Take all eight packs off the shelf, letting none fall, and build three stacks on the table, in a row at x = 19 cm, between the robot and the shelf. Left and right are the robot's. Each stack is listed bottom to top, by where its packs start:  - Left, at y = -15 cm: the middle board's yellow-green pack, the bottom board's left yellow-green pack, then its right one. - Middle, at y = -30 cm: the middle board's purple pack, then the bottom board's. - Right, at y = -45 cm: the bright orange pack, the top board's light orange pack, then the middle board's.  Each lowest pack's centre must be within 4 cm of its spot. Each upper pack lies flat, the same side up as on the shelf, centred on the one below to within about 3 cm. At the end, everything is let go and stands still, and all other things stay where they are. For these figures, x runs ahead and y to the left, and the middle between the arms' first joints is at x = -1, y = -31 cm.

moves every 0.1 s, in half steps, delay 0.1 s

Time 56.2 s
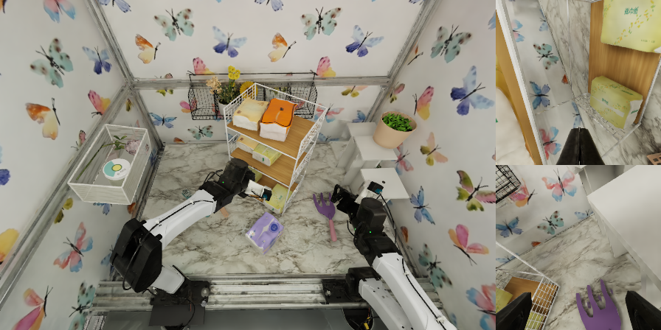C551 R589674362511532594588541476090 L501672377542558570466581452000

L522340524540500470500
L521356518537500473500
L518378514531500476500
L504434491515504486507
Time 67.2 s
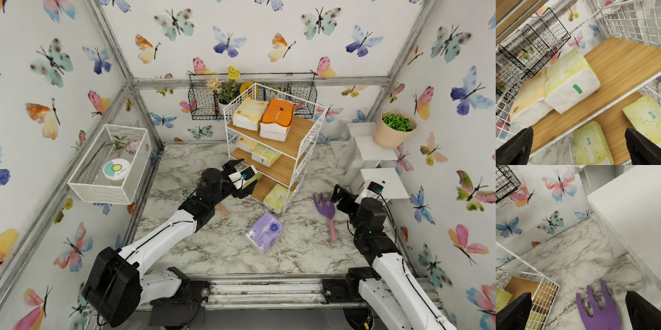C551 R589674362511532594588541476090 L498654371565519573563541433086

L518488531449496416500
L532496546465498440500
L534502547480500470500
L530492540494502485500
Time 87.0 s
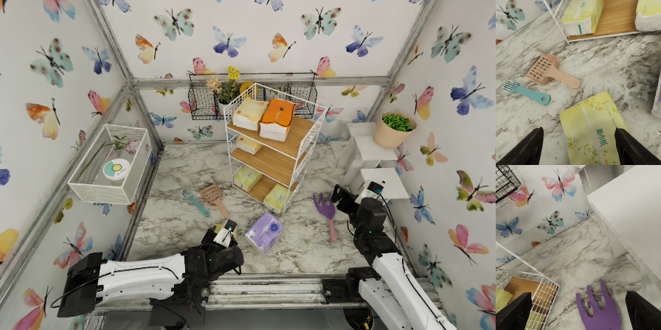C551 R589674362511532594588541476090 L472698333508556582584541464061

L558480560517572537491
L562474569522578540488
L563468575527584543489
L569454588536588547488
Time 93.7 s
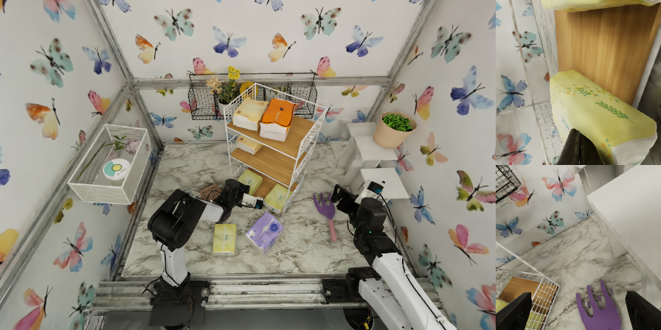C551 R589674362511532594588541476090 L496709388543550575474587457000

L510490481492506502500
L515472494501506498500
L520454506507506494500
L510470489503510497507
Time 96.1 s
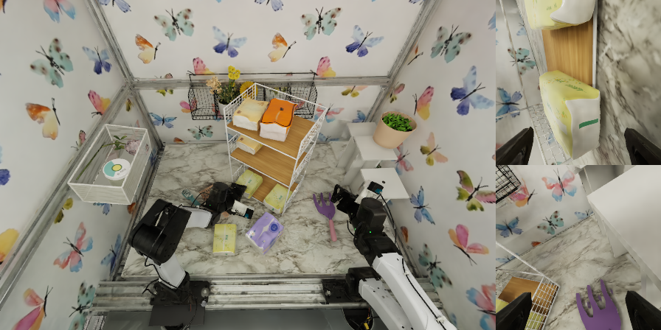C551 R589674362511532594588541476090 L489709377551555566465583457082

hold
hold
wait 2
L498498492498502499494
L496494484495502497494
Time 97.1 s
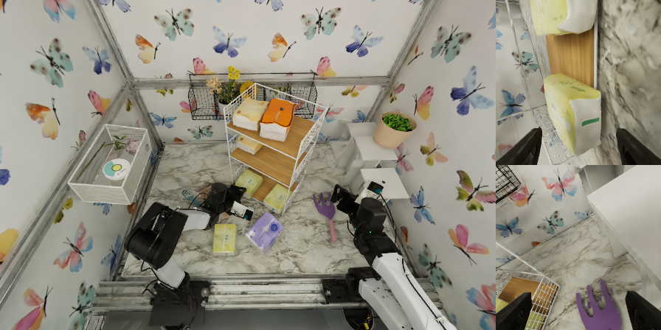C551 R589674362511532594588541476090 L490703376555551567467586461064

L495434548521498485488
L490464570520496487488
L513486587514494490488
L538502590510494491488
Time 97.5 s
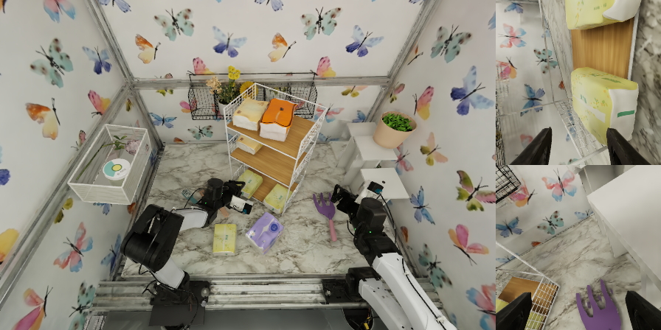C551 R589674362511532594588541476090 L489699381557544570471590466047

L551498582508496492488
L551494576506494492488
L531512542496494499488
L510534514485494506488
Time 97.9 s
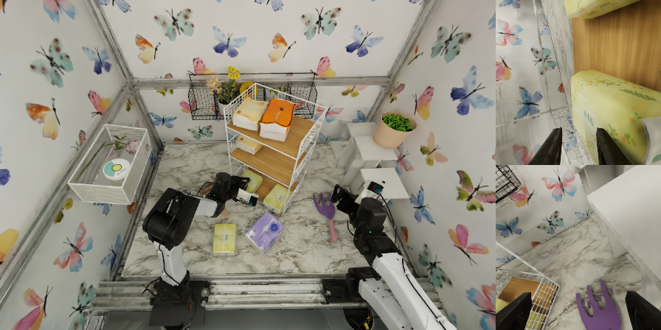C551 R589674362511532594588541476090 L496703392557543570473590467028

L482574478470494513488
L468610454458494520488
L461632439449494527491
L453660425440492533493
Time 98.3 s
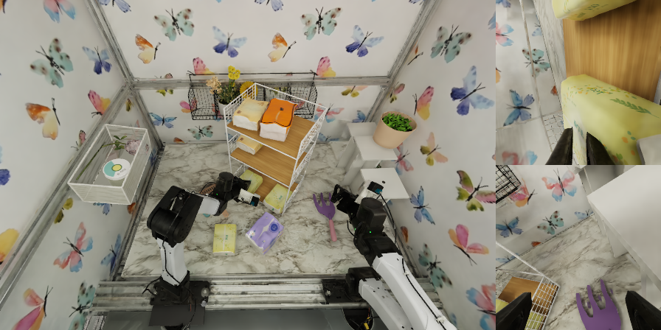C551 R589674362511532594588541476090 L496708392556548567470588462007

L453666423438492533495
L450676419435492536500
L452676419435492536500
L452678419433492537500
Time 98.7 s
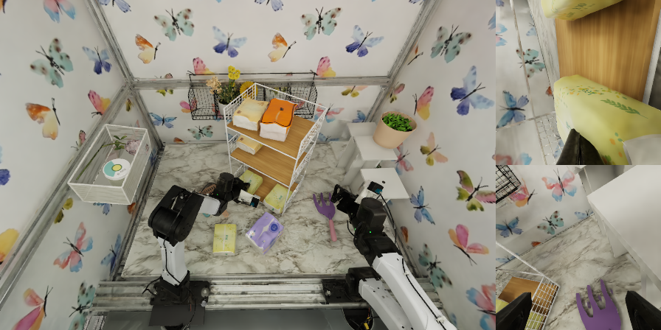C551 R589674362511532594588541476090 L496710392556549567470587461000

L444678404433492537500
L437680392431492537500
L430680381430492535500
L424676372432492533500
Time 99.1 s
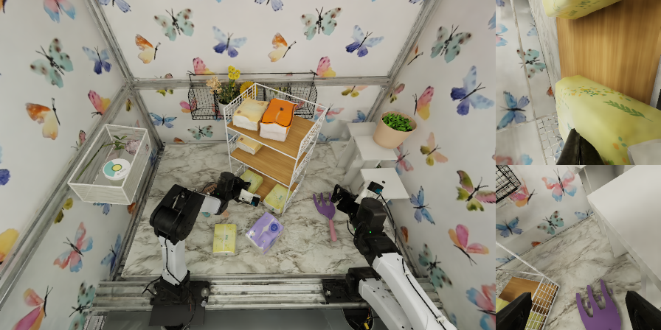C551 R589674362511532594588541476090 L497709393556549567470587462000

L421674369430492533500
L421676369426492536500
L431666385428494534500
L440656397434494532500
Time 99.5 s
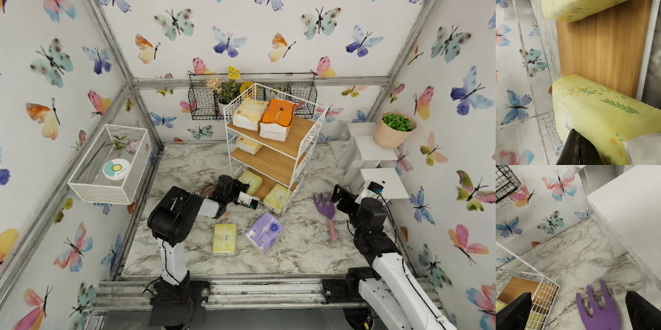C551 R589674362511532594588541476090 L495709390556547568470588463000

L449624418443494526500
L458592438454496521500
L469558456465496517500
L477526475478496509500
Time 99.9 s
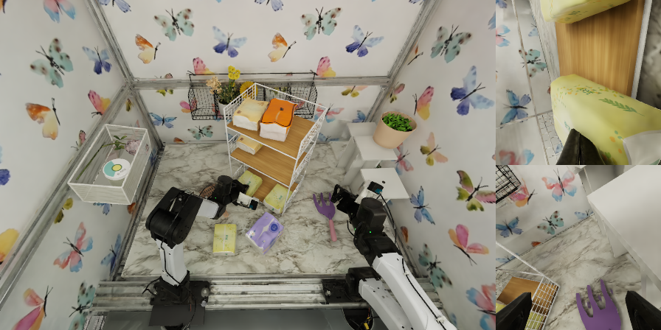C551 R589674362511532594588541476090 L495709389556549567470587462000

L486494493489496505500
L494462510502496500500
L500450518506496499500
L504438526511496495500
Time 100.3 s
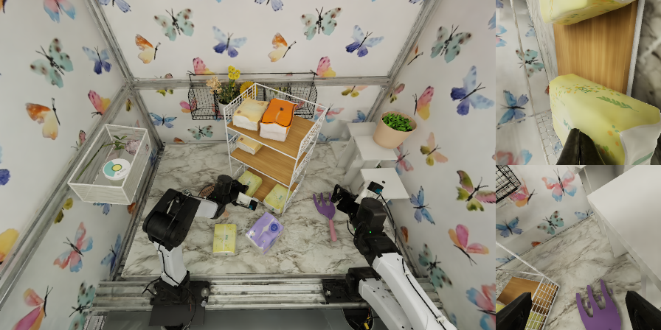C551 R589674362511532594588541476090 L494708388555551566469586460000

L491456506504494501508
L473478484495494505508
L454484453490492509517
L440492430484492512513
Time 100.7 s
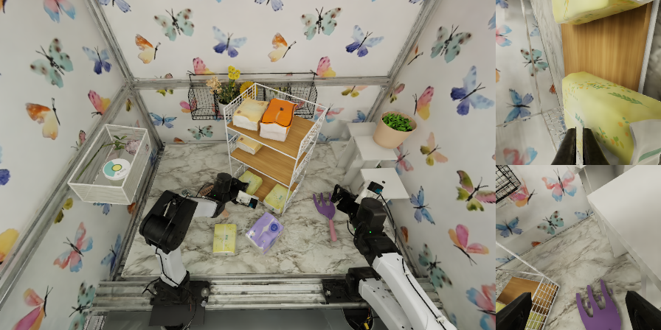C551 R589674362511532594588541476090 L494705387555550567469586461008

L436480431488490511519
L438466447494488510513
L455472476501488506525
L468488497507490502519
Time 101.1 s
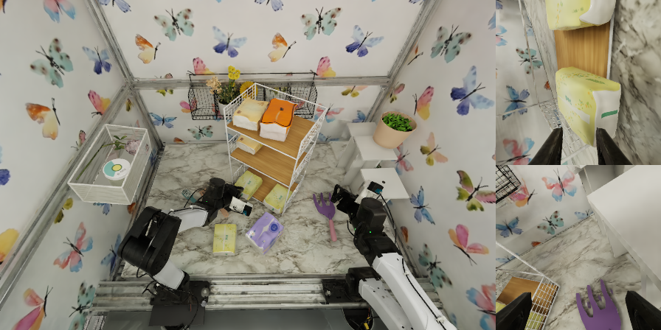C551 R589674362511532594588541476090 L487701377552554566467584457035

L485524516504492501534
L496546528504492501525
L499552529500492502522
L497544521499494502510
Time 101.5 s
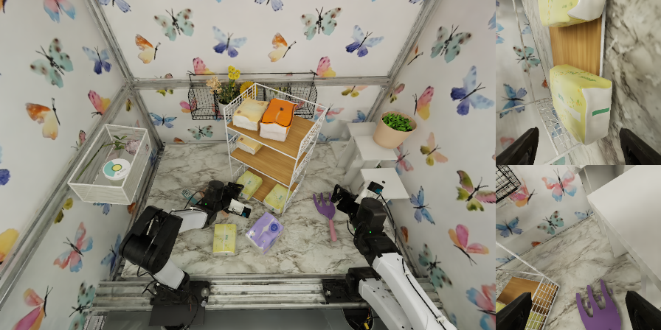C551 R589674362511532594588541476090 L486708377551556565466583455078

L495514515502494501505
L495496514506494499500
L495490514506494499500
L492492510504494499500
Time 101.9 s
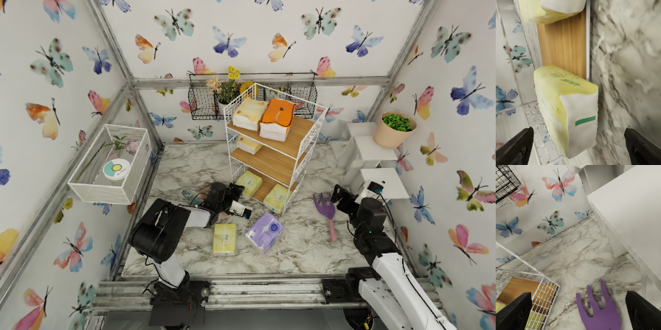C551 R589674362511532594588541476090 L487710378551555566466583456082

L492498508502494501500
L491500506500494502500
L493500506
L495500503
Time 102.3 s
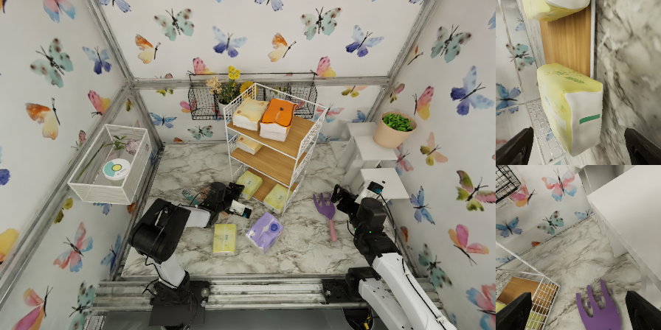C551 R589674362511532594588541476090 L486710379550555567466584456082

L497500503
hold
hold
hold
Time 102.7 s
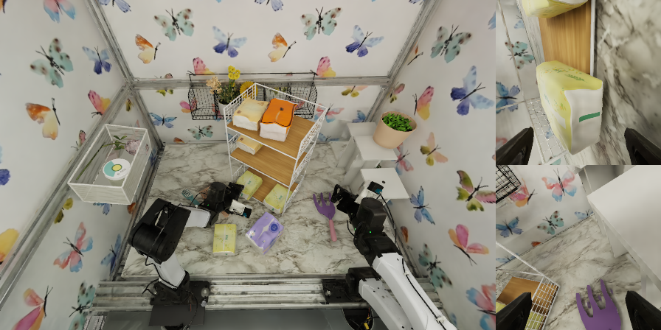C551 R589674362511532594588541476090 L486710379549555568467583456083

L507490513505500495500
L514482525512500491500
L523484538518500488500
L532482546521500485500
L534482549523500484500
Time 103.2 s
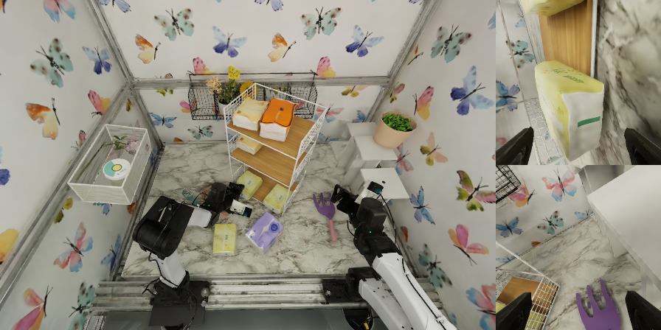C551 R589674362511532594588541476090 L487712382549552569469585457083

L532480550523500484500
L531482542521502487500
L529484534518502490500
L522482524513502493500
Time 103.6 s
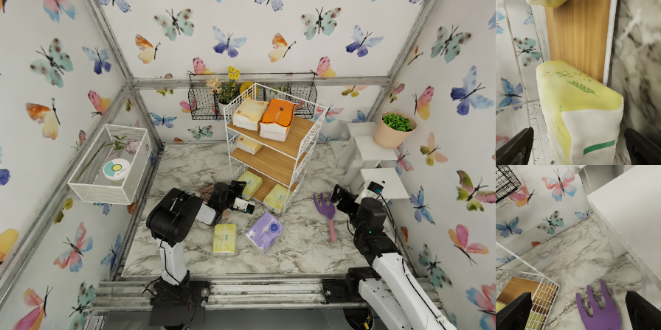C551 R589674362511532594588541476090 L490713387551546573474589462082

L518484514509502496500
L512484505505502497494
L509484504504502499494
L509484504504502499488
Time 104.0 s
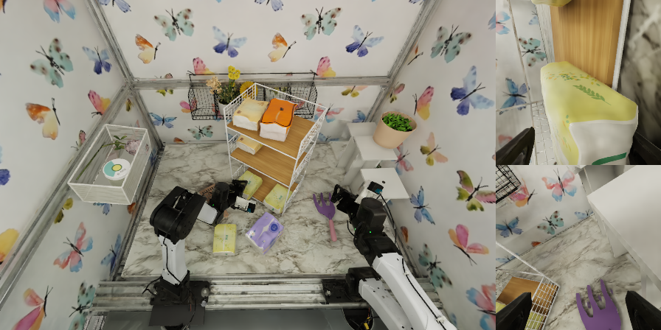C551 R589674362511532594588541476090 L491713388552544574475590464079

L509480502504502499488
L509476502504502499488
L509472504506502499488
L512464505507502496488
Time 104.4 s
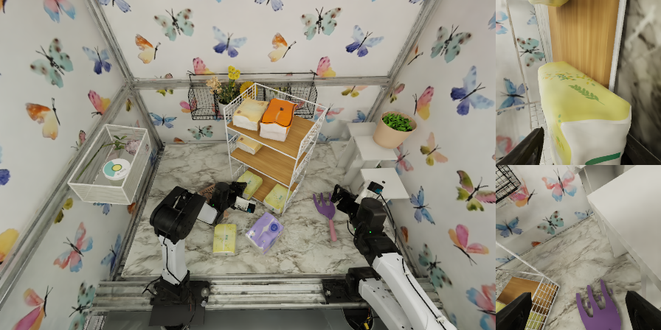C551 R589674362511532594588541476090 L491714388551545573474589463059

L512454507511502493488
L512438507514502490488
L513426509518502490488
L512426507518502490488
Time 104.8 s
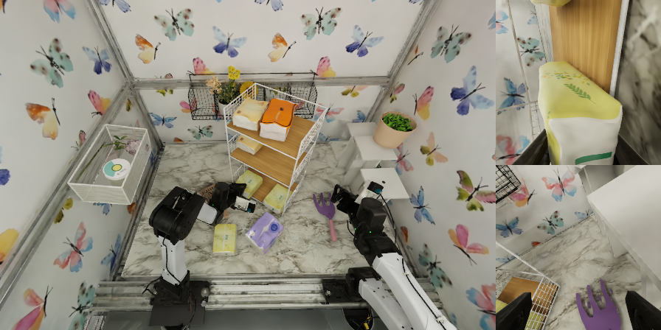C551 R589674362511532594588541476090 L491712388552544573475590464045

L512434505516502490488
L511446504515502492488
L511452504513504493494
L511456504513504495494
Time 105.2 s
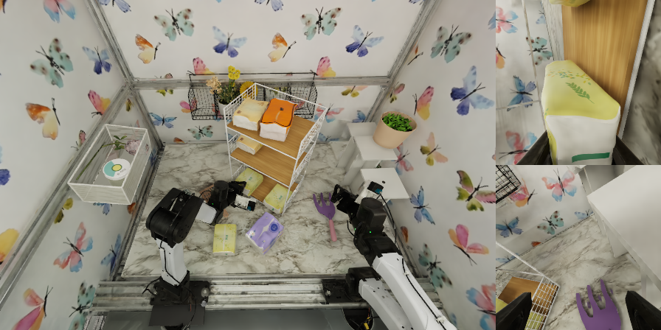C551 R589674362511532594588541476090 L491709389552541575477591466042

L511456504513504495494
L511456504513504495504
L511456504513504495500
L511460502511504495500
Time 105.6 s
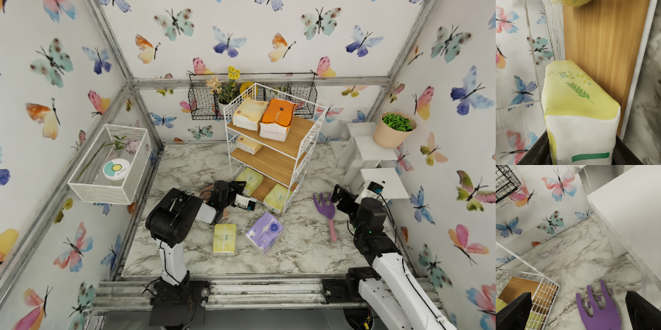C551 R589674362511532594588541476090 L491708389552540575477591467042

L509470502509504496500
L506484501505502497500
L504494499
hold
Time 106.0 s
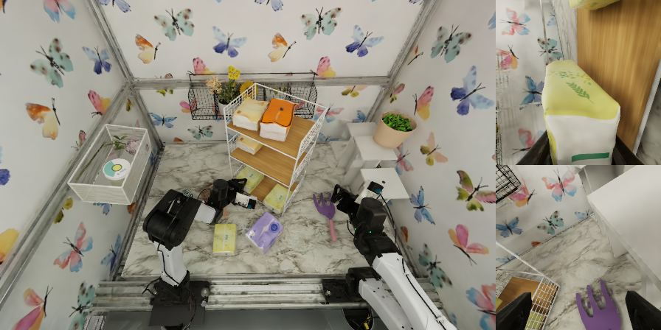C551 R589674362511532594588541476090 L492703389554536576479593471042

hold
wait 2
L486510485497500503500
L474518469493500504500
L456516438491502506500
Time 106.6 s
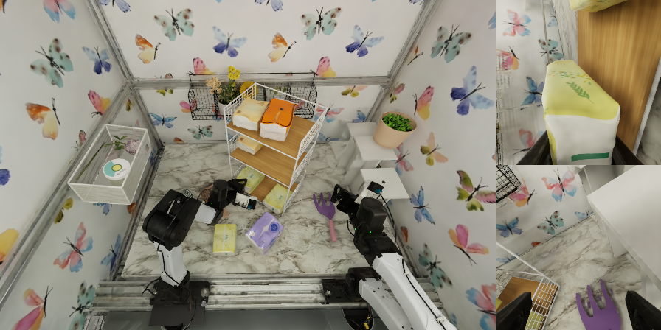C551 R589674362511532594588541476090 L491704387554537575479593470042

L444508421490502509500
L427496400490500509500
L414490389487498507500
L408498392487486507500
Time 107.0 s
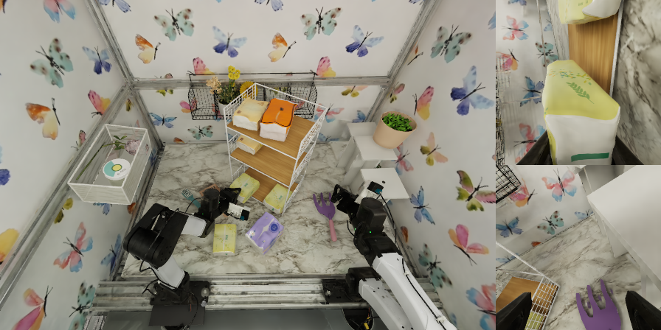C551 R589674362511532594588541476090 L482700371554538575477592469042

L408508401483474506500
L425520411483464508500
L431526418484454510500
L444530429488450511500
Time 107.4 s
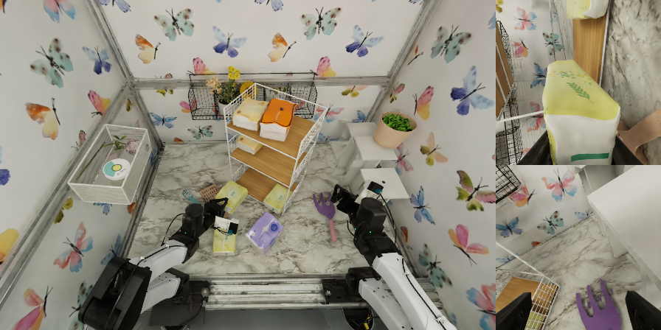C551 R589674362511532594588541476090 L472694356546535582482594470042

L448532438491446513500
L447532449491444513500
L442528456493442512500
L442510463498440509500
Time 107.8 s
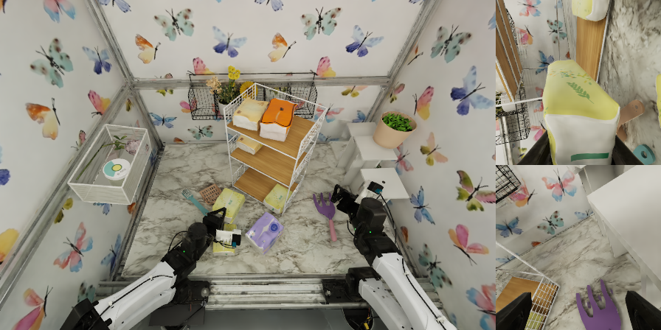C551 R589674362511532594588541476090 L472691346537532587486595471042

L443496466501440506500
L441492467506442507500
L441486467510442506500
L446474466513446501500
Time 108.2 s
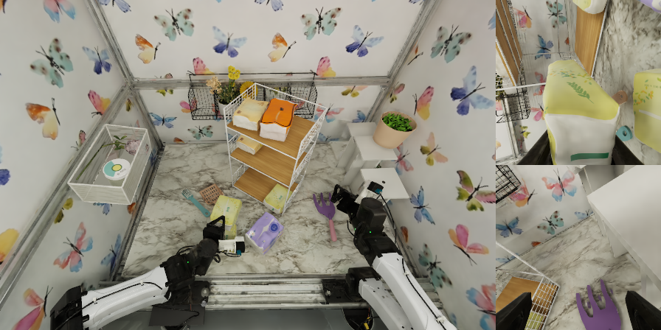C551 R589674362511532594588541476090 L472691337524531592491595470042

L450468465516450500500
L454472470515456501500
L455478474513462501500
L456482480512464499500
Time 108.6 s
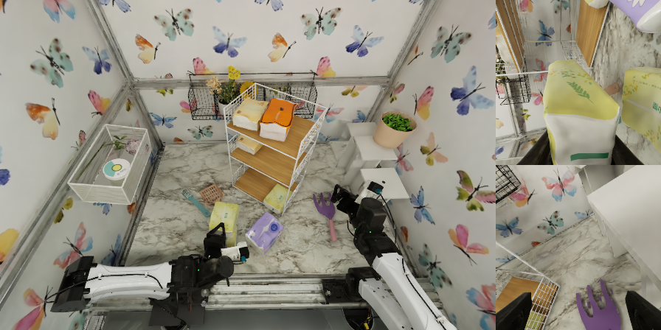C551 R589674362511532594588541476090 L472690329512531594497595469042

L459482483512468499500
L468490485516472498500
L476498487518476498500
L486518493520484497500
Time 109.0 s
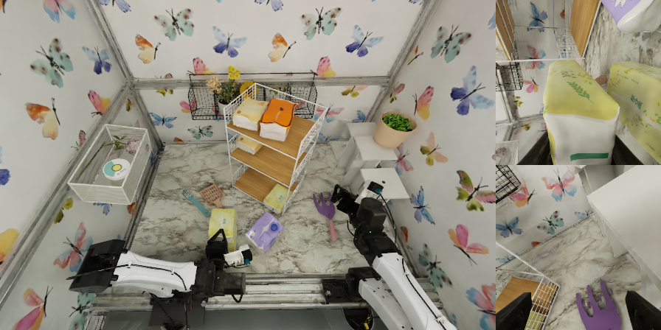C551 R589674362511532594588541476090 L472694325501534594503594466042

L498534499520490497500
L493528504519496504500
L485520508518500514500
L483500508518502514500
